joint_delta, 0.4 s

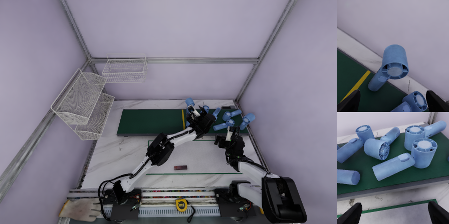R joints -1 65 14 22 4 9, 323 -311 92, 87 -6 -49, -12 -99 -9, 92. L joints -55 148 126 -3 -63 -54, 485 -124 166, 97 17 -18, 24 -82 51, 84. Camera -118 64 894, 63 -1 -78, -1 -100 1

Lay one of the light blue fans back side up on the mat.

L534537562507543530499
